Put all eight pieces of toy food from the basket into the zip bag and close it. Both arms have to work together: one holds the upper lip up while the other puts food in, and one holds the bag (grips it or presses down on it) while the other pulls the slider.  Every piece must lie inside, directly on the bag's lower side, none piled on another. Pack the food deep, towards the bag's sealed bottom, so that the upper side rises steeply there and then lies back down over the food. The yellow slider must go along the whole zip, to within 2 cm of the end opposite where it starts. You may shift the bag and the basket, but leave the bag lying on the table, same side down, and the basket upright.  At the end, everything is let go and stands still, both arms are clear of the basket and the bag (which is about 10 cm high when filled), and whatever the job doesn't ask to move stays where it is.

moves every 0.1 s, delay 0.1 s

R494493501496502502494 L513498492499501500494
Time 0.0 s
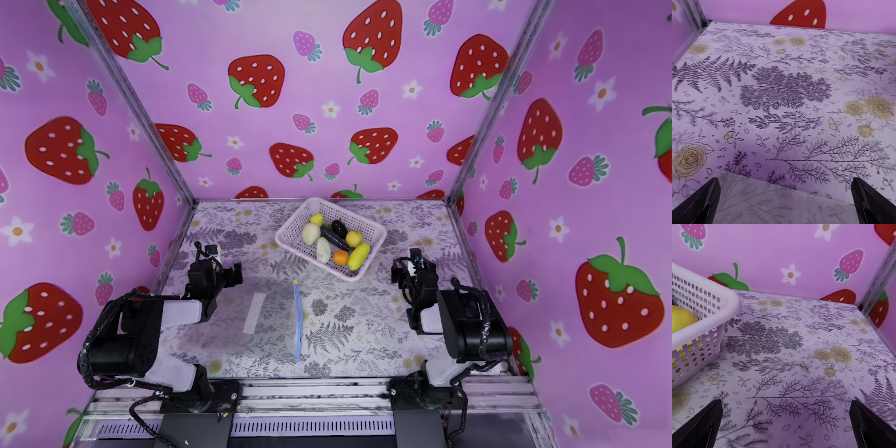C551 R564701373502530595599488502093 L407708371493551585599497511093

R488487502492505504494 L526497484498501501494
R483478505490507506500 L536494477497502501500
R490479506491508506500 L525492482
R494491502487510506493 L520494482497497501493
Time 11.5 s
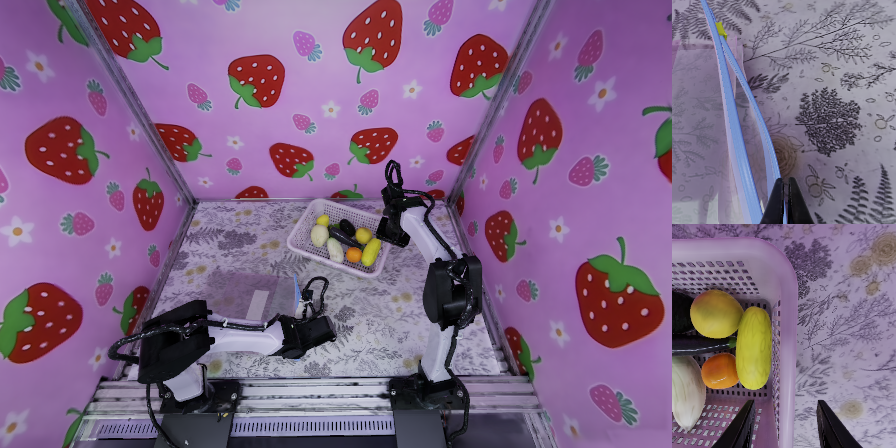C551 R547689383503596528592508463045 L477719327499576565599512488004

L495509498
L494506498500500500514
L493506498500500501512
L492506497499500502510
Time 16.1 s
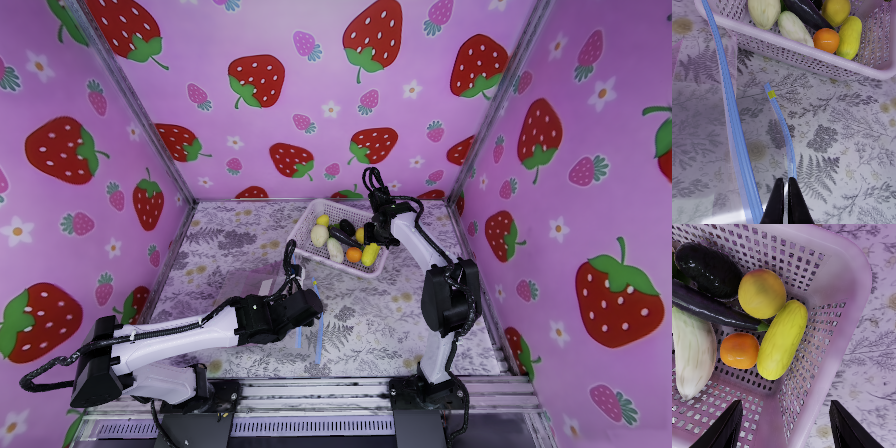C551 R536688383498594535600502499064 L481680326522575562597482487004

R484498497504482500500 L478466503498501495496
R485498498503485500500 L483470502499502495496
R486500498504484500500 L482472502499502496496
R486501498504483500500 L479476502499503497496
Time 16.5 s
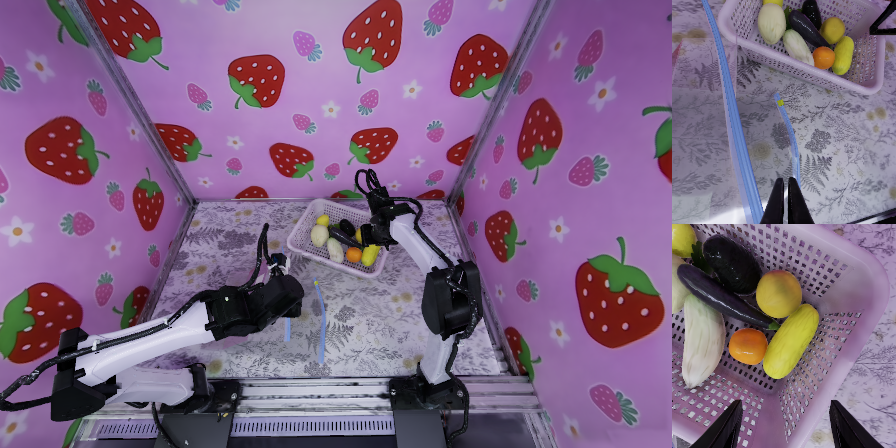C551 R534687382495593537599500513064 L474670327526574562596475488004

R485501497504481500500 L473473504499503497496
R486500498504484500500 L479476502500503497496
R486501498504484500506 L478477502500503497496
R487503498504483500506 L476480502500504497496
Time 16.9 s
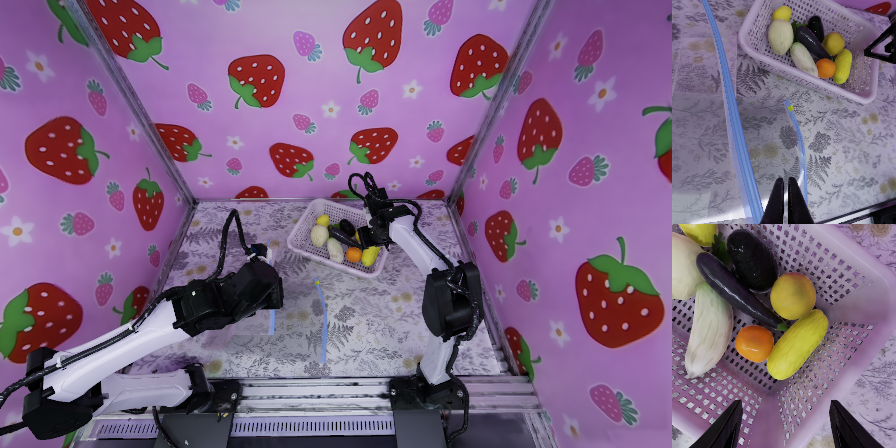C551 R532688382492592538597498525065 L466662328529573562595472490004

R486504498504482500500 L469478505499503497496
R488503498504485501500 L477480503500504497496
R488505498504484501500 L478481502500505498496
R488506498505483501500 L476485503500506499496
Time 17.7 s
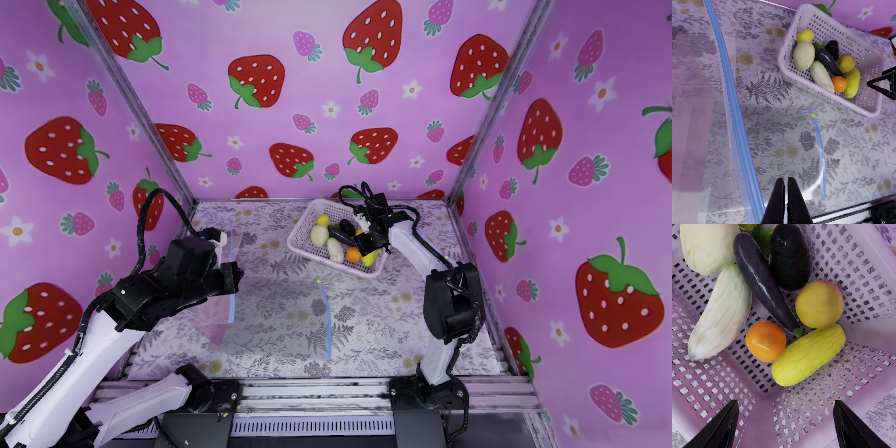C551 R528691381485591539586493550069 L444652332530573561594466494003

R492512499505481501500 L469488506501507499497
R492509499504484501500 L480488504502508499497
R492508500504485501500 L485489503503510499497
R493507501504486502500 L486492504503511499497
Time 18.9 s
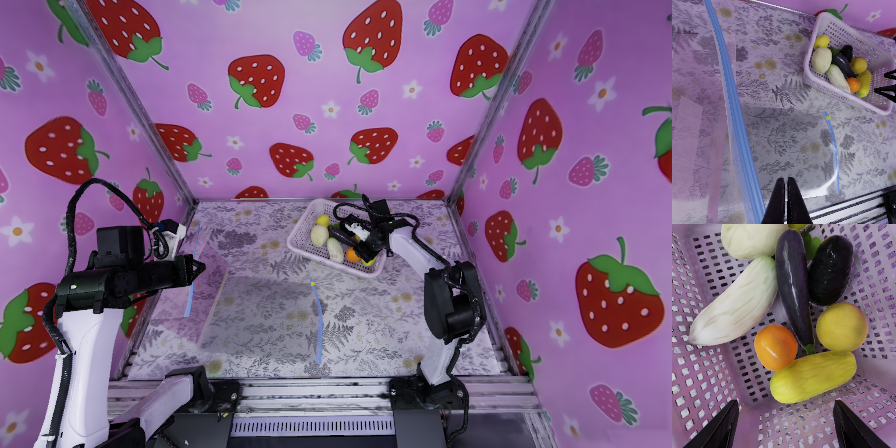C551 R525696381476589540566485574069 L421648334532574559594466492003

R495515498502486501500 L504496506503504499497
R495515498501487502500 L503496507503503499497
R495514498500490502500 L503496507503503499497
R495513498499493502500 L502496507503503499497
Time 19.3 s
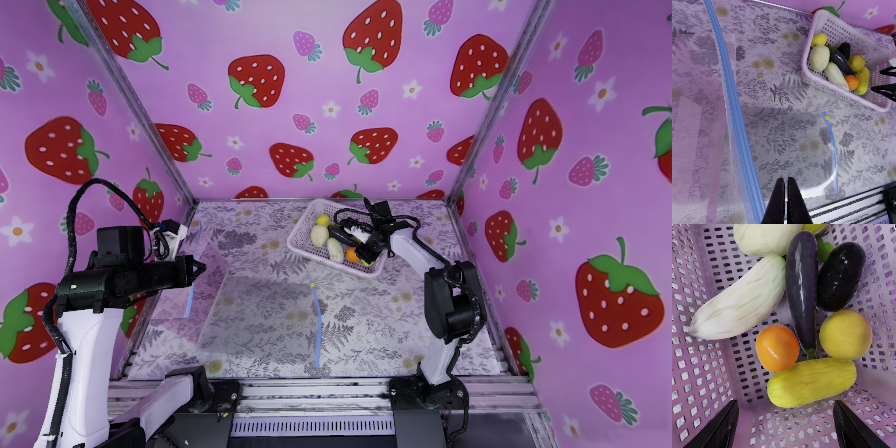C551 R525697381473588540558482579069 L422648333533574559593466490003

R495513497499496502500 L502495506503502499497
R495513497498497502500 L501495505503501500497
R496514497498497503500 L500496503
R496513496498497503500 L500498502
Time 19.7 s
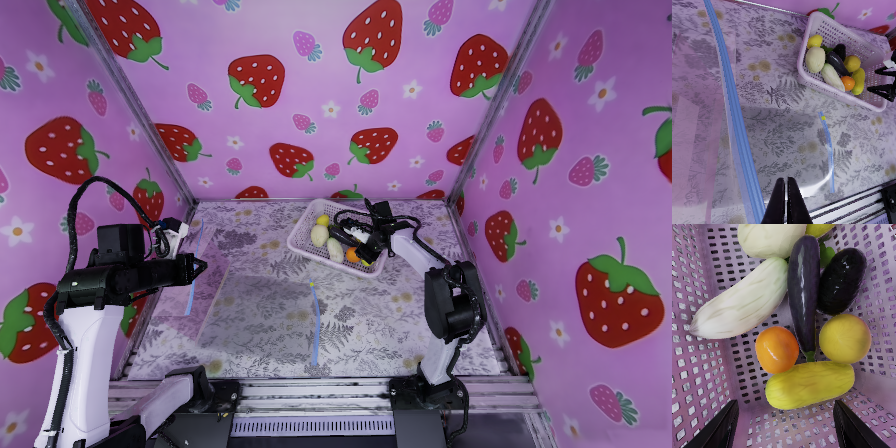C551 R525697382472587540556481581069 L422647335535572559593465488003

R496512496498498502500
R498509498
R498504500
hold
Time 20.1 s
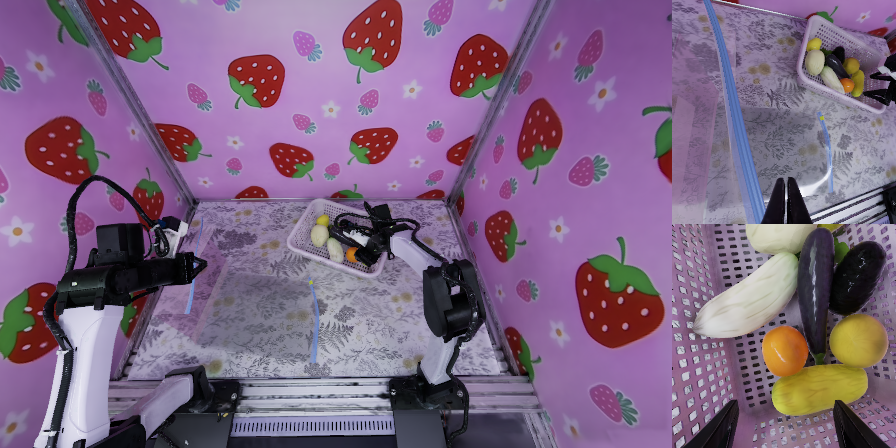C551 R524700381470588538555483582069 L422646335535572560593465487003

hold
hold
hold
R497509503
R494518507499500500500
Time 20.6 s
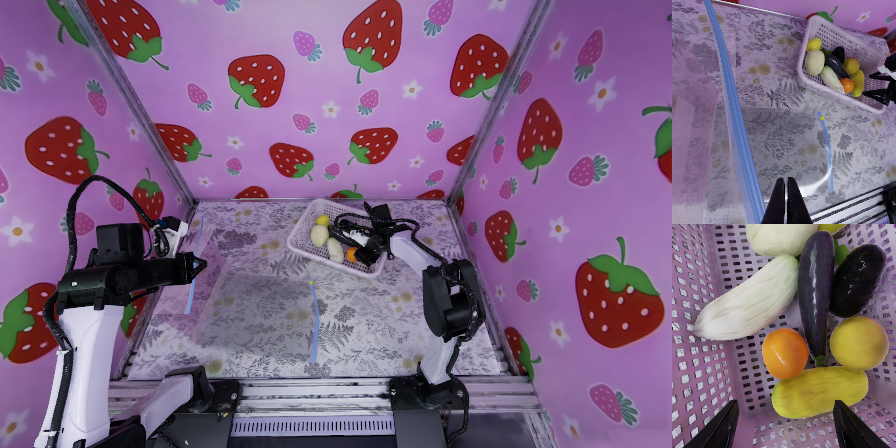C551 R524701381469587538555483582069 L422646335535572560593465487003

R491526510
R490528512
R488525513
R487523514
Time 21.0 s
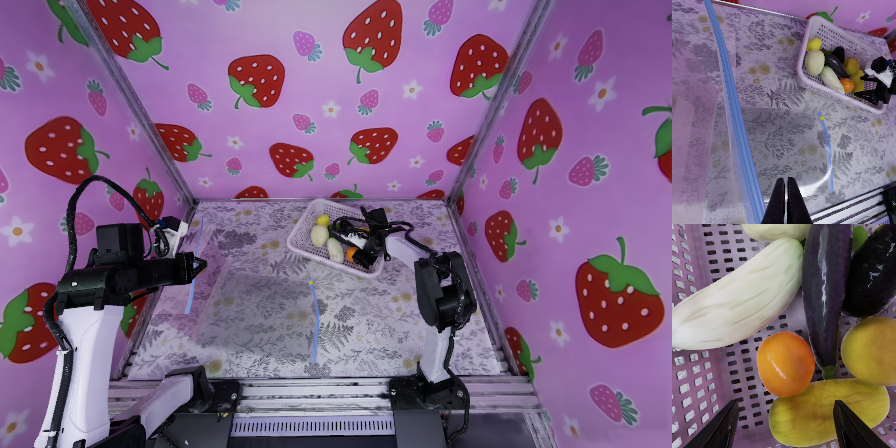C551 R522710384470588536554485583069 L422646335535572560593465487003

R486523515
R487523516
R490514513
R496508508
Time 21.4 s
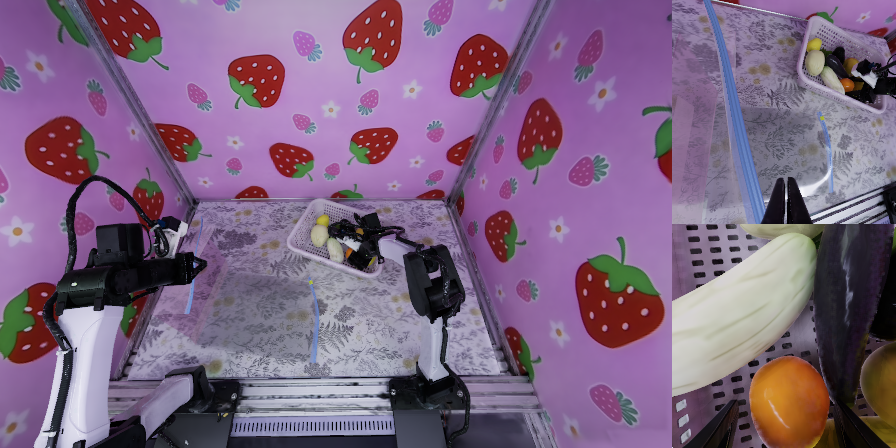C551 R518717387468587537553484583069 L422646335535572560593465487003

R500503504499503499500
R501501502498503499500
R501500502498503499460
R501500502498503499460
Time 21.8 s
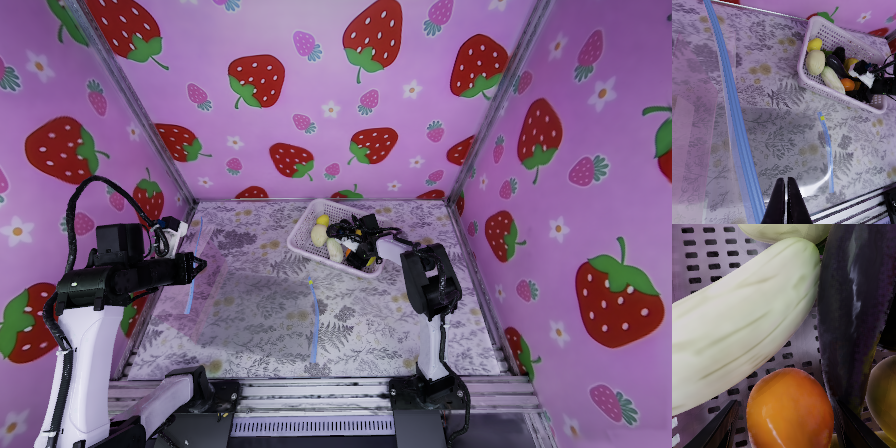C551 R517718388468587538553483583054 L422646335535572560593466487003

R502501500498503499460
R502500500499502499460
R503500500499501498460
R503500500500501498460
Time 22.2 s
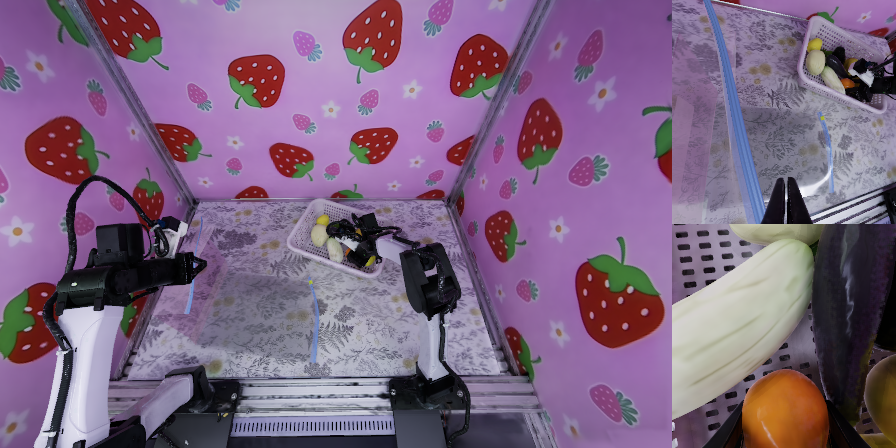C551 R517718388468587537555485582053 L422646335535572560593466487003

R506484496
R508468493
R509448490501499503490
R508430489504498508490
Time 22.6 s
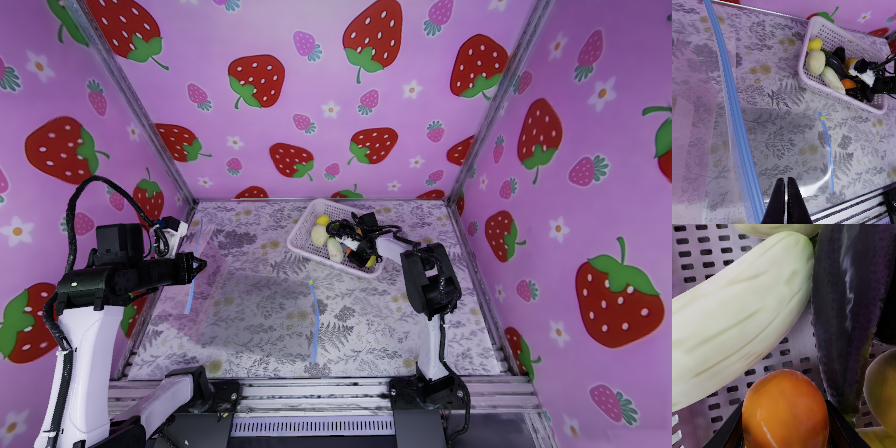C551 R519716386471589534555486582053 L422646335535572560593466488003

R506416493508496516490
R504410493510494522490
R497433494508493518490
R491456495506493513490
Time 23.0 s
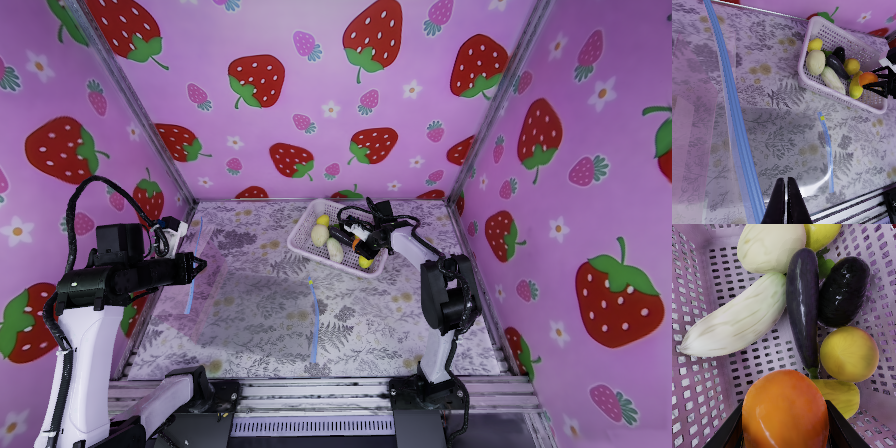C551 R524695385461583540559489580053 L422646335535572560593466488003

R488475496504493508490
R488483496504493506490
R490482498505494505490
R490482500506494505490
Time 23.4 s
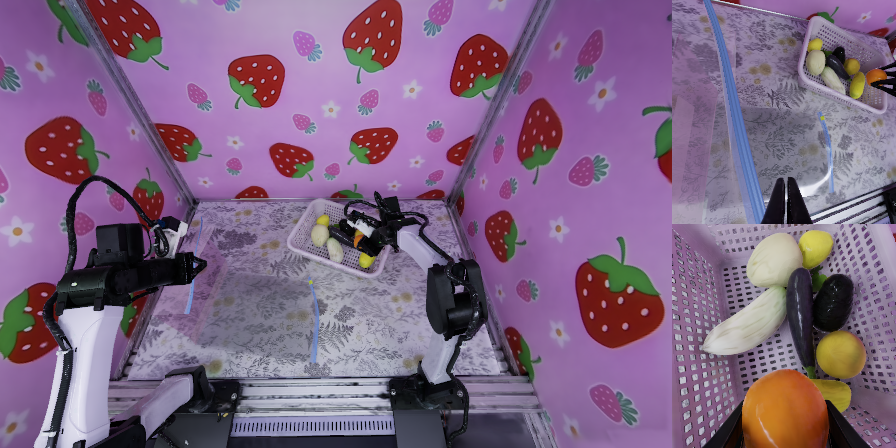C551 R523693384457582538558492581053 L422646335535572560593465488003

R492483500506495504490
R494484501505497503490
R496488502504498502490
R498494503503499501490
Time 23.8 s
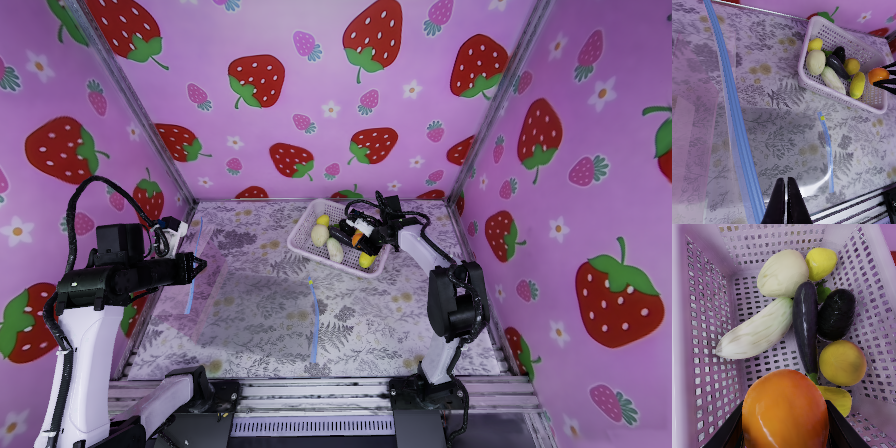C551 R522689384453579539555491583053 L422647335535572560593465488003

R499498503
R500499502
hold
hold
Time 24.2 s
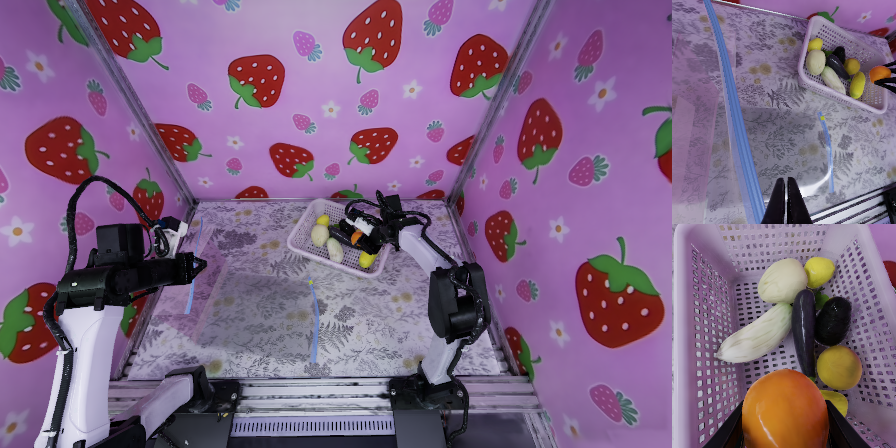C551 R521689384452578540554491583053 L422647335535572560593465488003

hold
R484484498501500505490
R467468495503499511490
R456463493504498513490
R453465493504499514490
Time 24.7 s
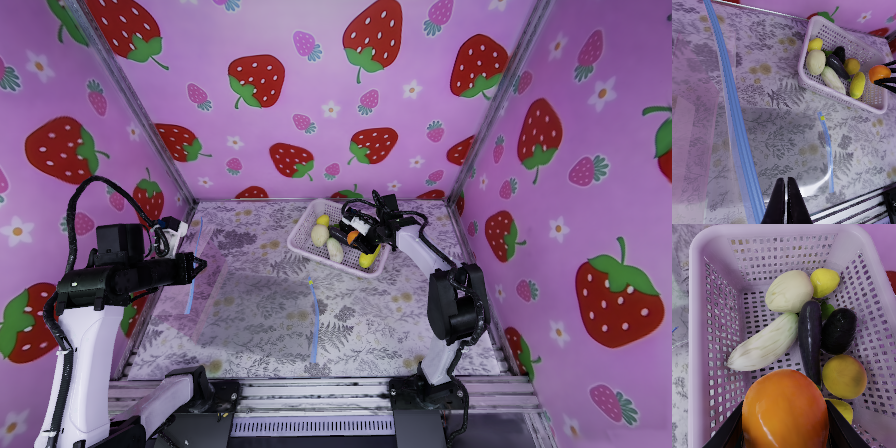C551 R513684382446574540552491585053 L422647335535572560593465488003

R456473494503500513490
R472485498500502509490
R473496498500503507490
R470503498500503506490
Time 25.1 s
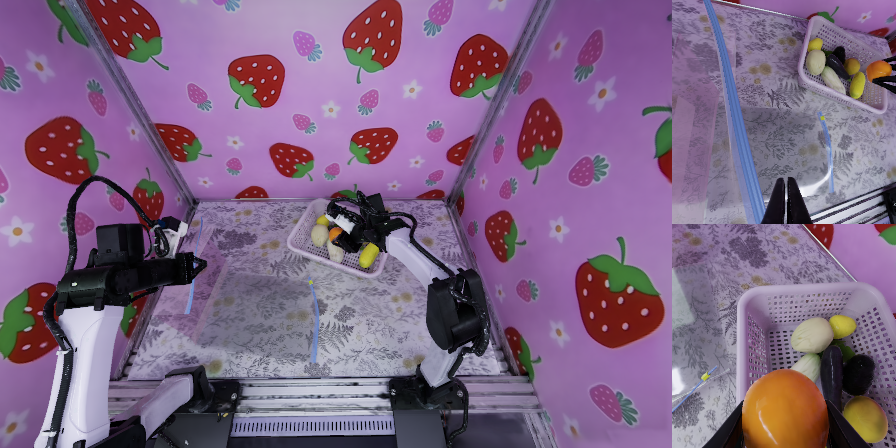C551 R501677380439568541550493586053 L422647335535572560593465488003

R463508496500503506490
R473513497499504503490
R475520499498505502490
R475525501498506501490
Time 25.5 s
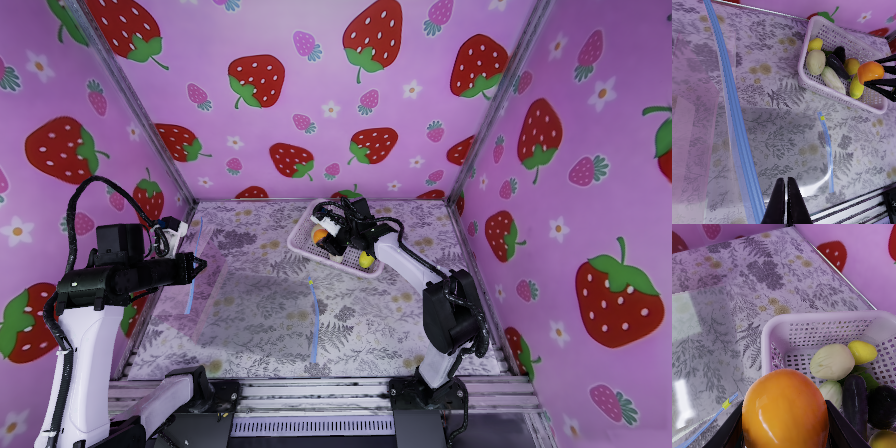C551 R488675376433562541548494588053 L422647335535572560593465488003

R468531500497506501490
R475531500496506500490
R475531501497506500490
R475529502498507500490
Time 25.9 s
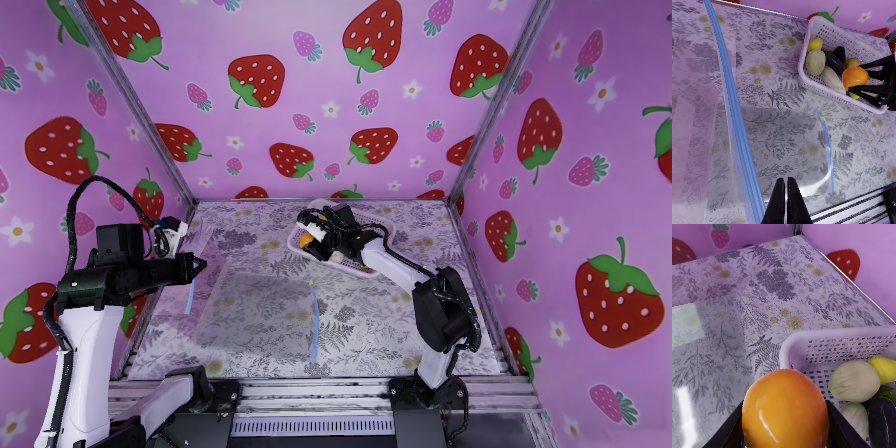C551 R477678373431560540547496588053 L422647335535572560593465488003

R468531502498507500490
R475530502498506500490
R474528502498506500490
R473523505499506501490
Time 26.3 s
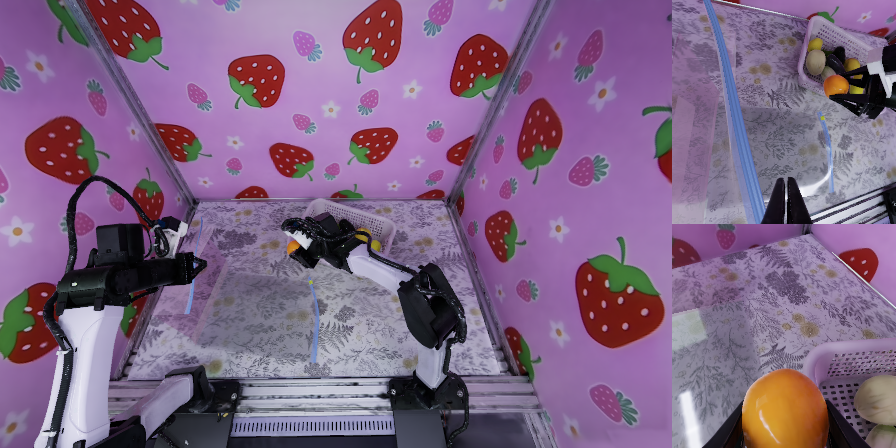C551 R467684370430560539547497588053 L422647335535572560593465488003

R466523504500506502490
R473519505500506502490
R471516505501506502490
R469513507502506503490
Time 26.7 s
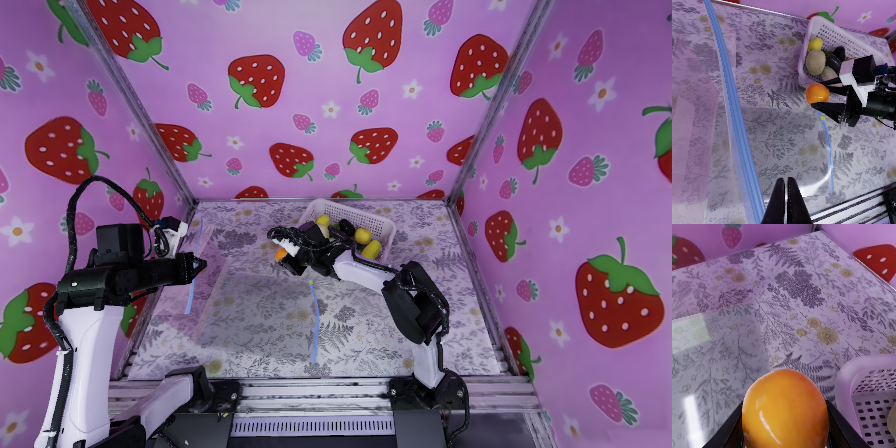C551 R459689367430560538547498588053 L422647335535572560593465488003

R462515507502506504490
R471516506501506502490
R471518504501506502490
R469517506501506503490
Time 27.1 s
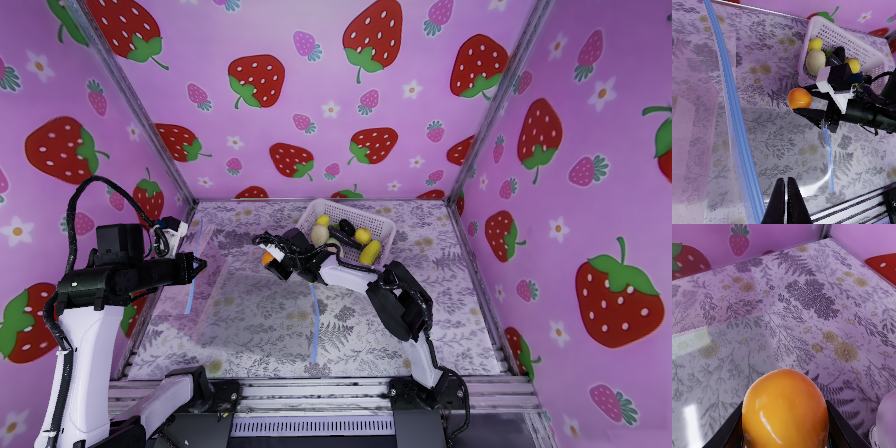C551 R447692365428558538546498589053 L422647335535572560593465488003

R462517506502506504490
R471516505501506503490
R471517503501506502490
R470517505501506503490
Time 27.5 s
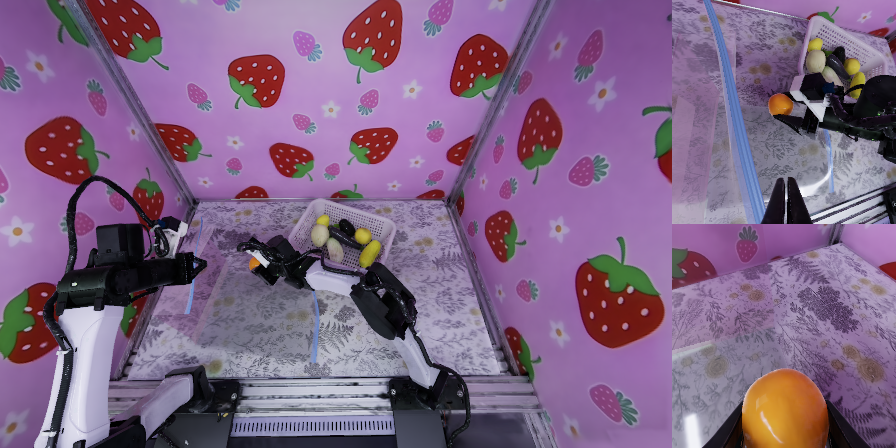C551 R437695363427556539546499589053 L422647335535572560593465488003

R462518506501506503490
R472518505500506502490
R472520503500506502490
R471521503500506502490
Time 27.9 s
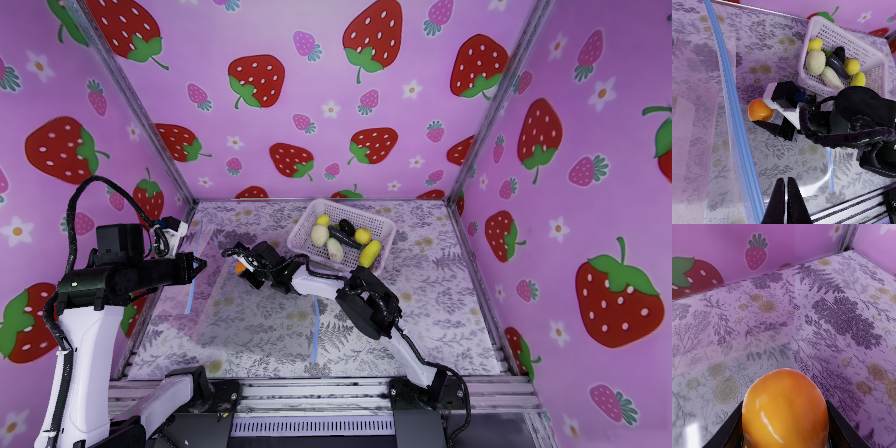C551 R425698361425554539545500589053 L422647335535572560593465488003

R464522505501506503490
R474522504500506502490
R477530507500506500490
R479535514500506500490
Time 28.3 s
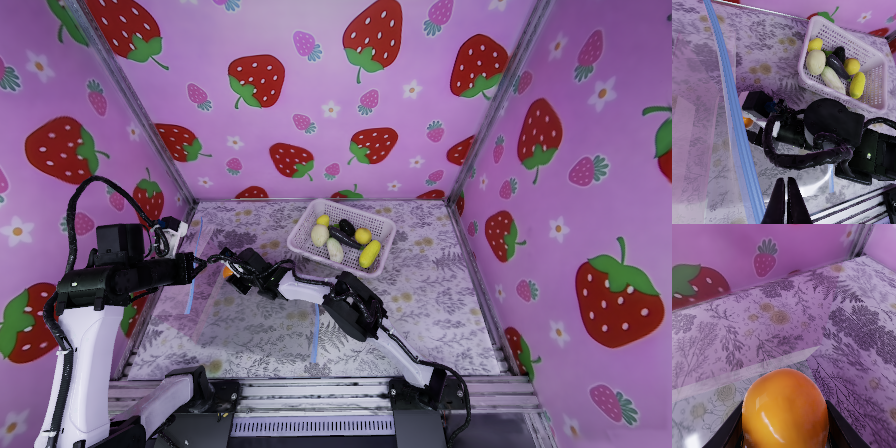C551 R414701359423551539545500589053 L422647335535572560593465488003

R474540519500506500490
R485538515499506499490
R494541509498506497490
R501541505498505497490
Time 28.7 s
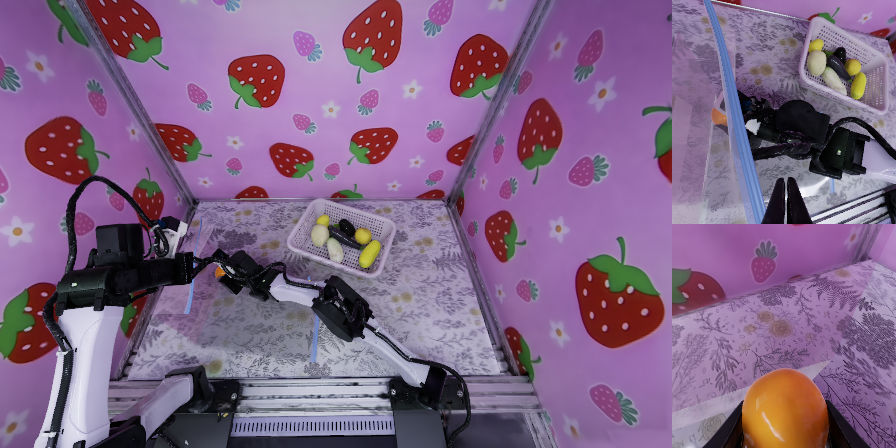C551 R407708363423549540546500589053 L422646335534572560593466488003

R500536506499505498490
R500533507499505498490
R500524508500505500490
R500516508501505501490
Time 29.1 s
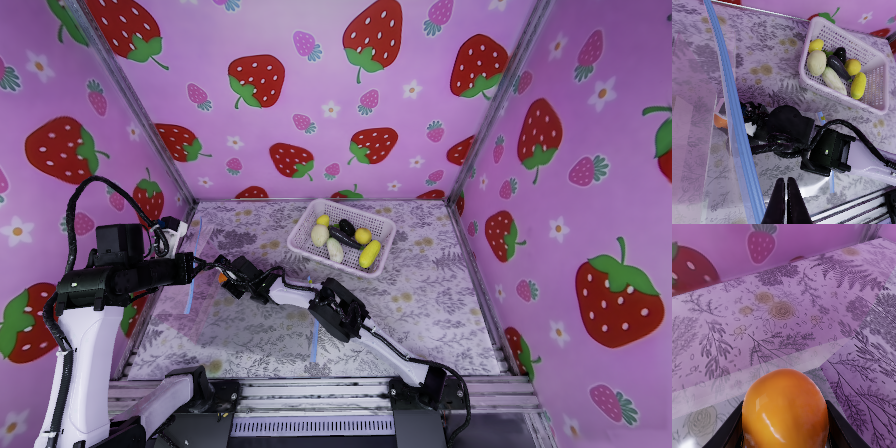C551 R407715362424552539546500589053 L422646335534572560593466488003

R500511508501505501490
R501511507501505501490
R501511507500505501517
R501511508500505501517
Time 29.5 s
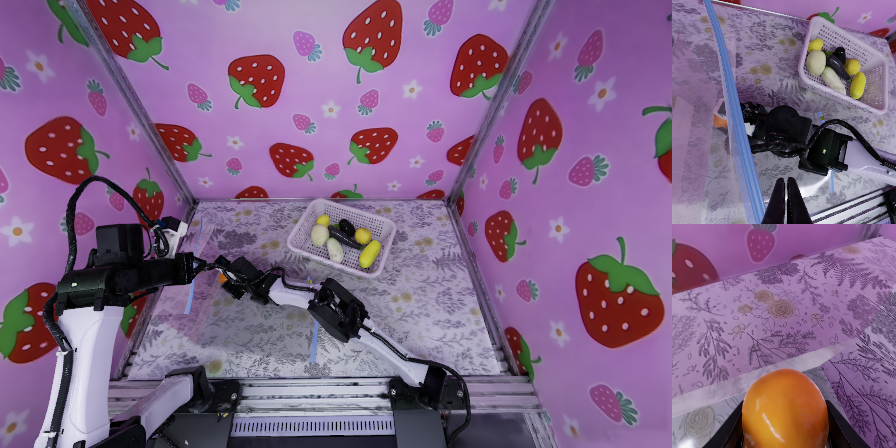C551 R407715362424552540547500588053 L422646335534572560593466488003

R501511507500504500515
R502510505
R502505503
hold
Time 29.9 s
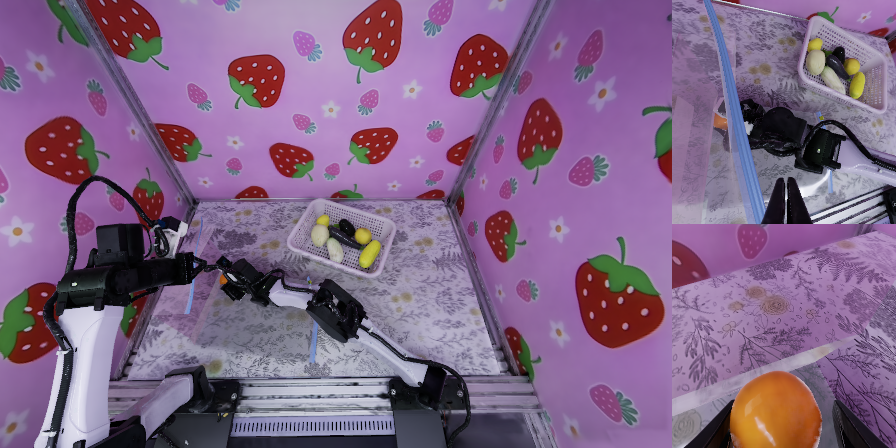C551 R407718364425551542550500587068 L422647335535572560593465488003

R507482498
R513466493
R524453490
R531436488
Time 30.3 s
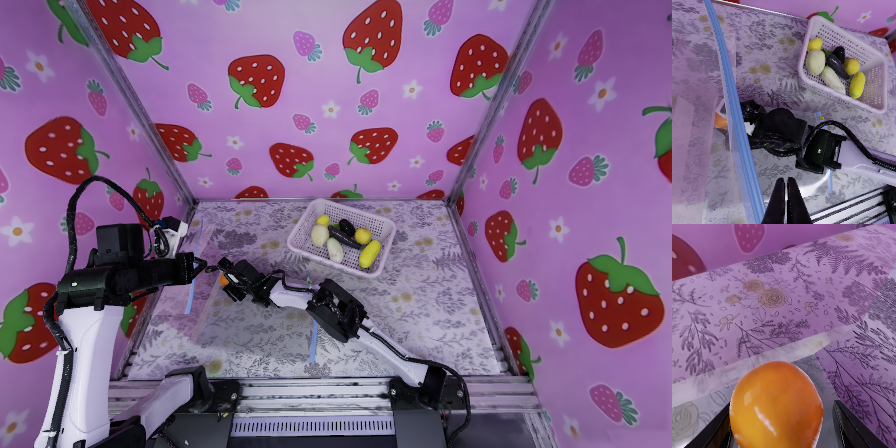C551 R410718362427554542550500586068 L422647335535572560593465488003

R536427489502500503500
R539431489502500504500
R542442488502499503500
R545452489
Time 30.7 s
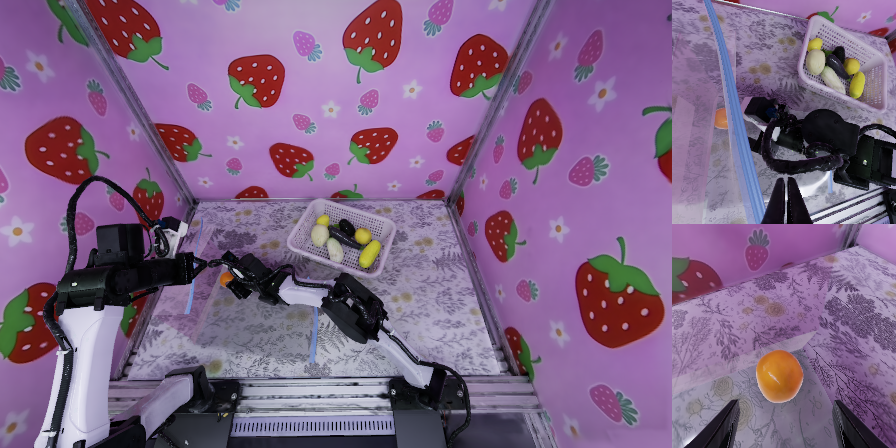C551 R421699358426552543551500586068 L422647335535572560593465488003

R533466493
R518476496
R507486496
R506494494500497499500
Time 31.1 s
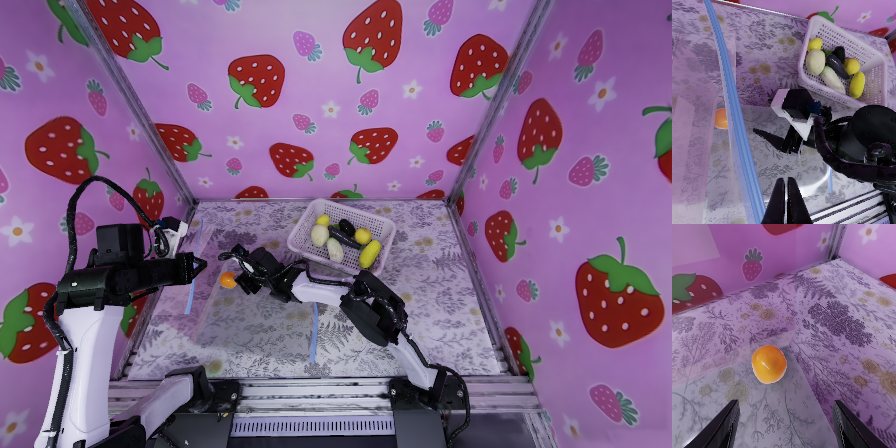C551 R427692358426550545553500585068 L422647335535572560593465488003

R506495494499497499500
R506495494499497499500
R506494495
R505493497
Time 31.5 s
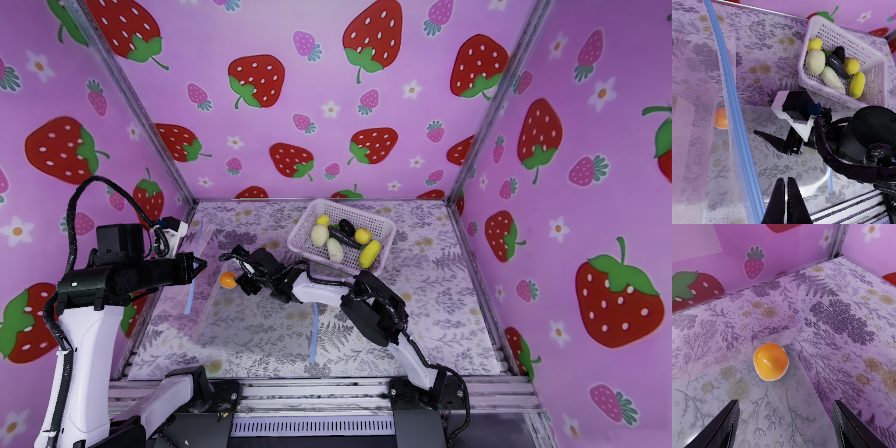C551 R428692357426551544551501586068 L422647335535572560593465488003

R503494499
R502499499
R502503499
R501505499
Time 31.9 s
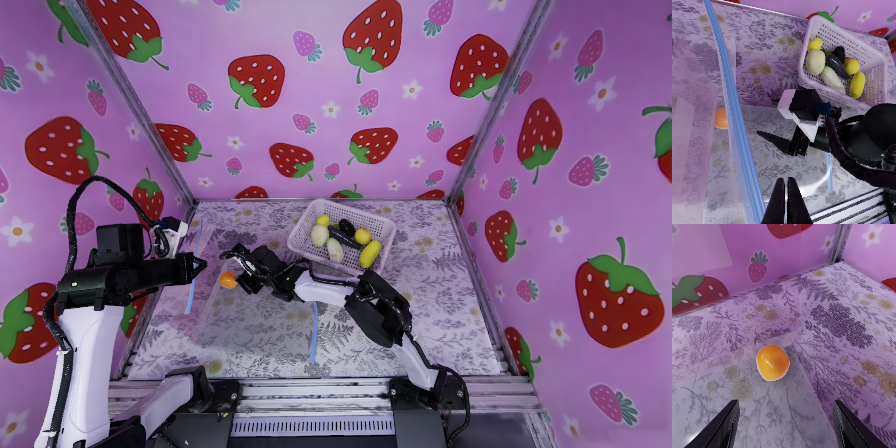C551 R429690356425550543550500587068 L422647335535572560593465488003

R500503500
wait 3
R502501504500501499500
R508501512499503498500
R519501525497507496500
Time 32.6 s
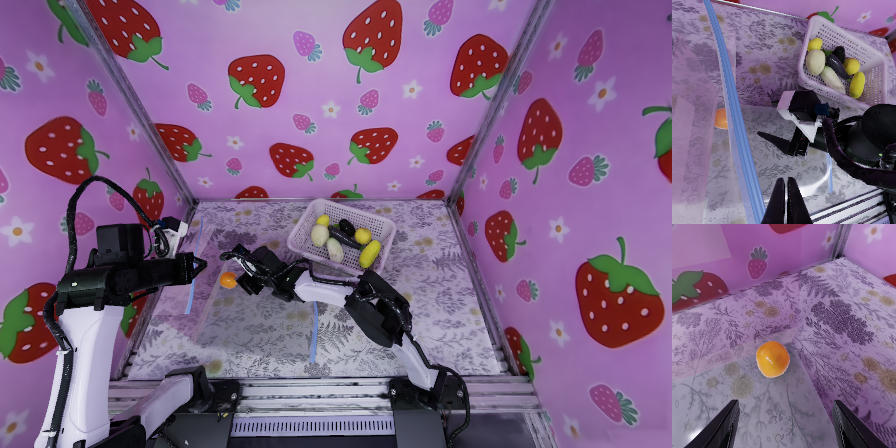C551 R430691357426552543550500586068 L422647335535572560593465488003

R532499540495511494500
R544496552493515492500
R556491559491518491500
R568492559489521490500
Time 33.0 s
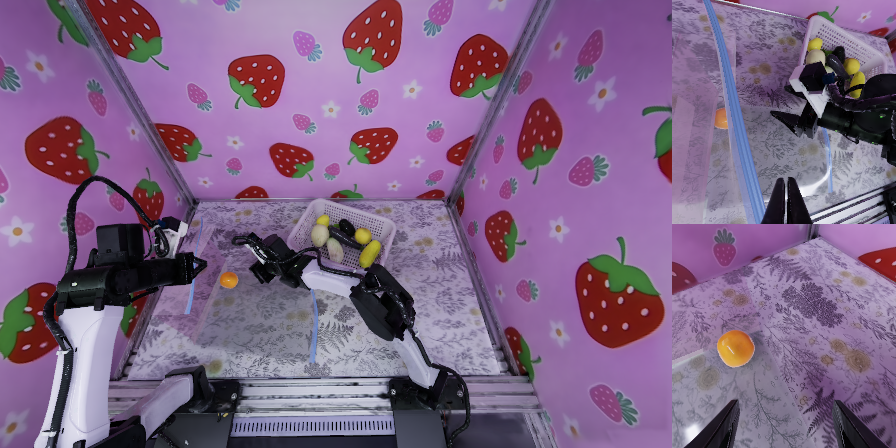C551 R440692369435559547559501581068 L422647335535572560593465488003

R580495555486523488500
R591495549483525487500
R599491541482526487500
R604489532481527487500
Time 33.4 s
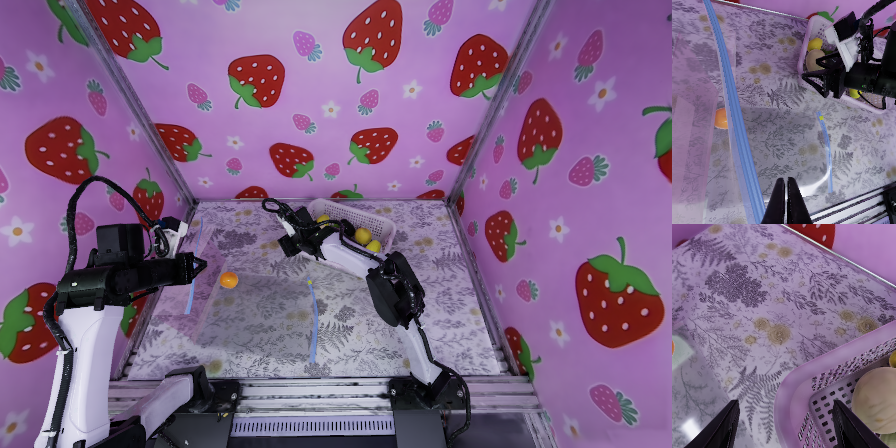C551 R469690392456573552579503562068 L422647335535572560593465488003

R606489520480527488500
R604488508480526488500
R599488497480524489500
R591487489481522490500
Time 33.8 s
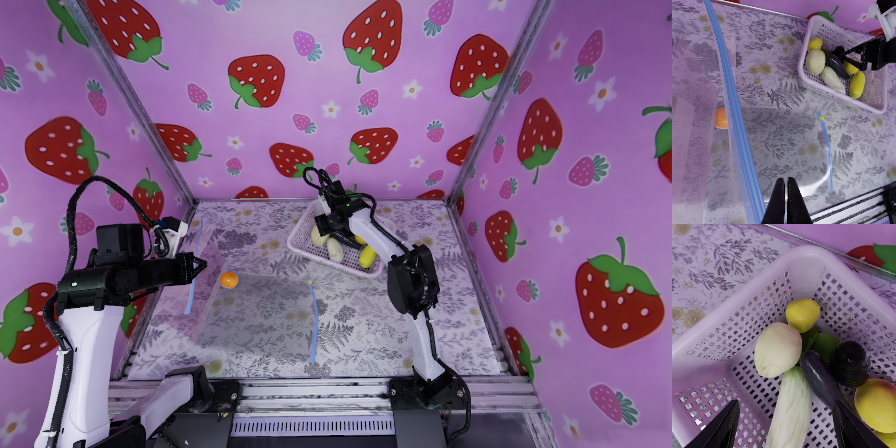C551 R503686401478585548593503538068 L422647335535572560593465488003

R579487483482520492500
R566488480484517493500
R550490479487514494500
R533493481490510495500
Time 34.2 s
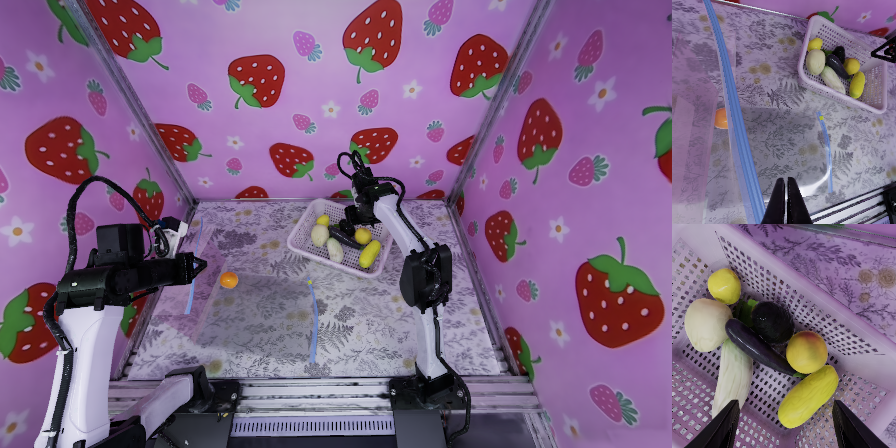C551 R525683399491592538598501520068 L422647335535572560593465488003

R518495485494506497500
R509495490496504498500
R505495494498503498500
R503496495499502498500
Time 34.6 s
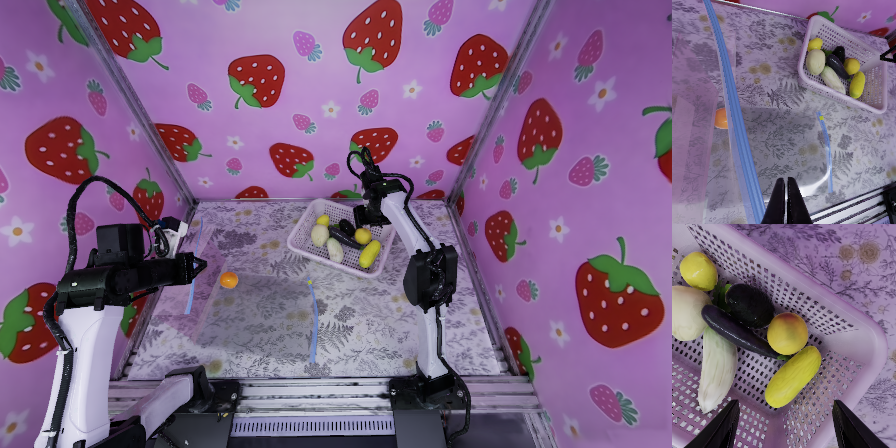C551 R529683396494594533599501517068 L422647335535572560593465488003

R502495496
R502495497
R503495497
R503496499
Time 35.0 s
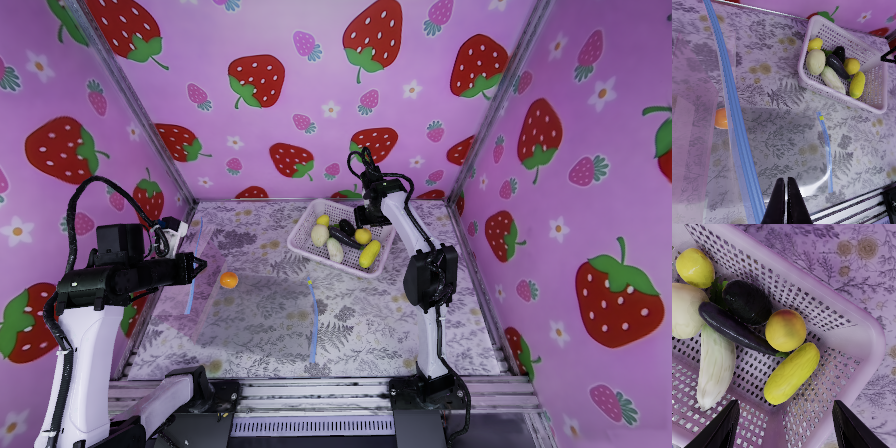C551 R530682396495594533599500515068 L422647335535572560593465488003

R501497499
hold
hold
hold
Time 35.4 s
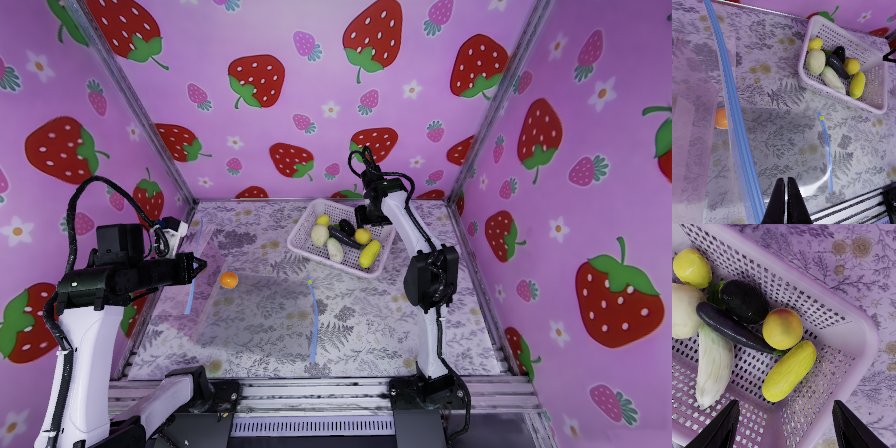C551 R531681395496594533599499514068 L422647335535572560593465488003

hold
R498510504500502501500
R497520508500504501500
R496530511500505501505
R495541513499506500500
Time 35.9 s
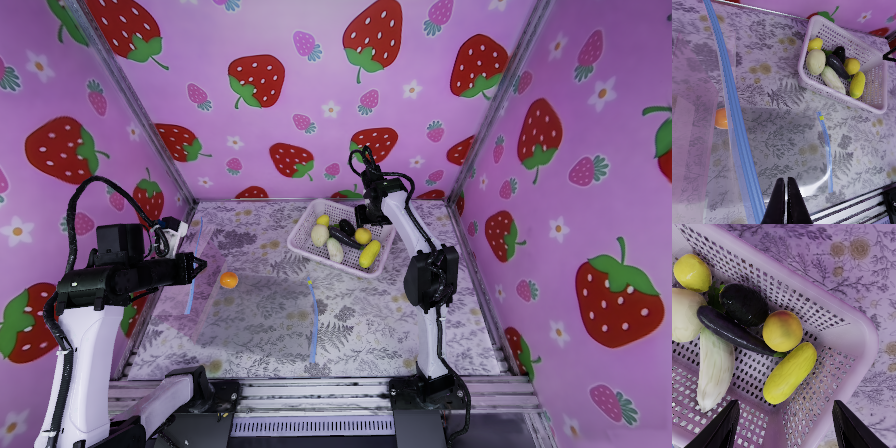C551 R531682396496594534599500512069 L422647335535572560593465488003

R494547513498507500500
R493552515498507500500
R494558515496506499500
R495561515496506499500
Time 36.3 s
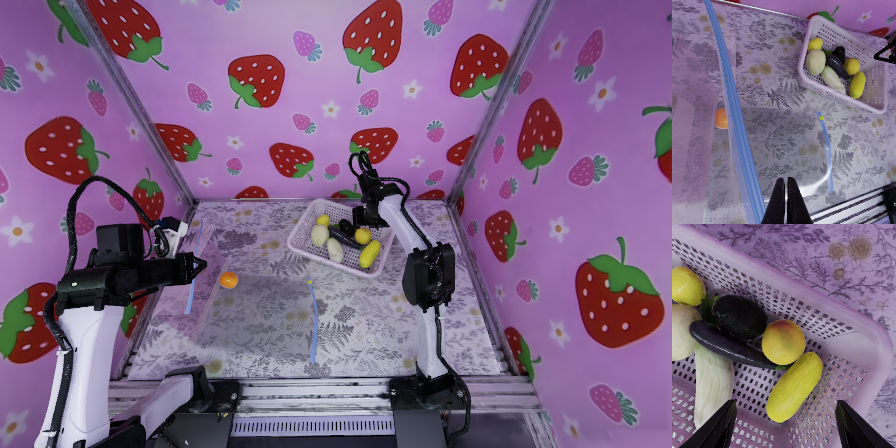C551 R529688399497593536600501506073 L422647335535572560593465488003

R496560515496505499500
R497558513497504499500
R498557513497502499500
R498558512497501499500
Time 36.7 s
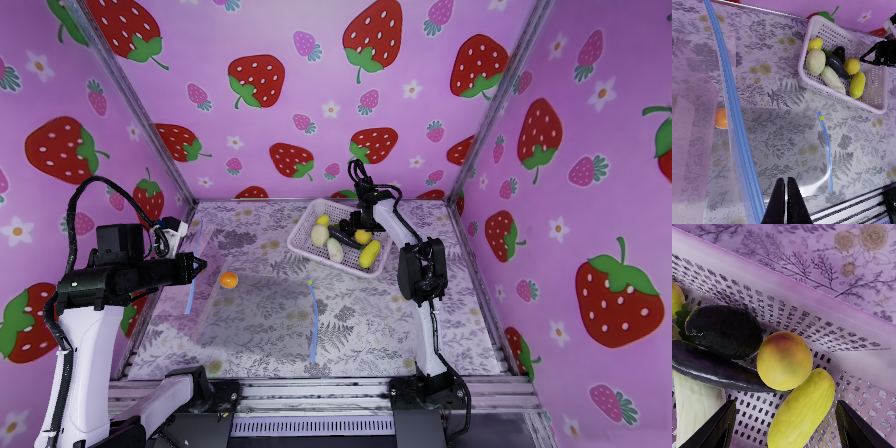C551 R528700404499593536600501501073 L422647335535572560593465488003

R499559512497500499500
R500560511496500499500
R501550507496500499500
R501540503496500499500
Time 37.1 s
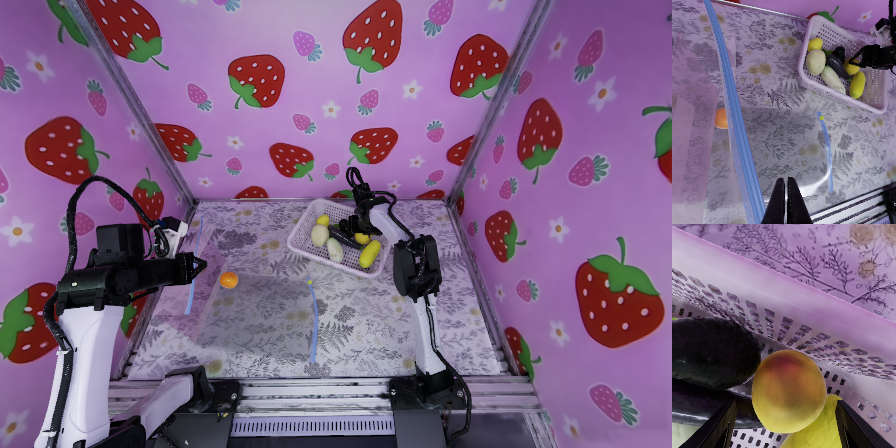C551 R527710408499594535600501501073 L422647335535572560593465488003

R501529501497500499500
R501525500
R502525499497500499460
R502525498497500499460
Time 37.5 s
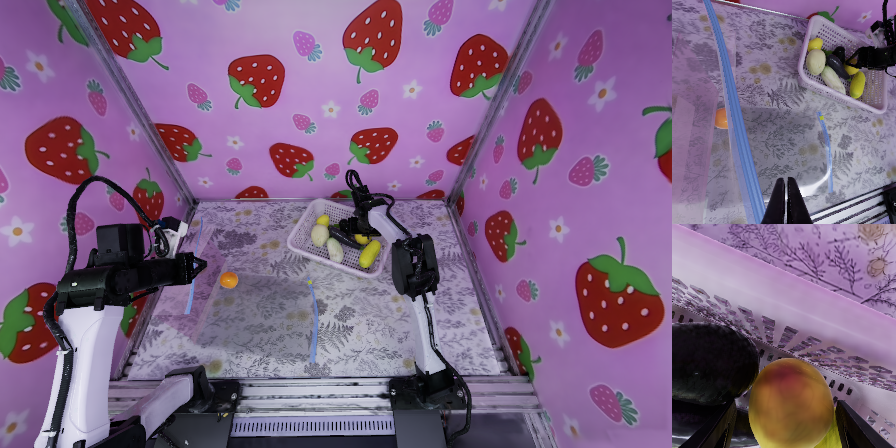C551 R527711408499593536600500500066 L422647335535572560593465488003

R501525497496499499460
R500523495496499500460
R500522495496499500460
R501522495495499500460
